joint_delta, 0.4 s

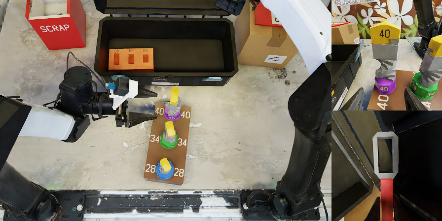R joints 17 123 119 -50 11 -55, 534 -173 199, 60 0 -80, 75 -37 56, 16. L joints -24 103 27 60 65 14, 243 30 125, 0 -99 -12, -100 0 0, 57. Camera 4 9 721, 35 -2 -94, -1 -100 2

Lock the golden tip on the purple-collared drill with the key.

R516490441469455459484 L500500500500500500501
